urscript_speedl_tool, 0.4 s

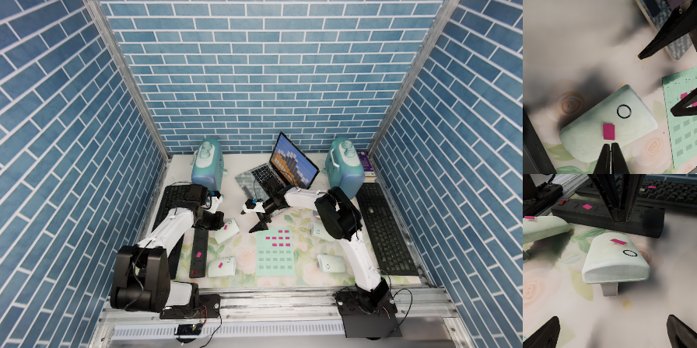R -57 835 434, -81 47 -36, -40 3 92, 92. L -161 795 401, 39 89 25, 92 -34 -20, 0. Camera 884, 0 77 64, 100 0 0

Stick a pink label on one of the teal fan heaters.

speedl(in_tool([-0.031, -0.098, -0.054, -0.34, -0.62, 0.06]), a=5) # right
rq_move(111) # right
speedl(in_tool([0.000, 0.000, 0.000, 0.00, 0.00, 0.00]), a=5) # left
rq_move(255) # left
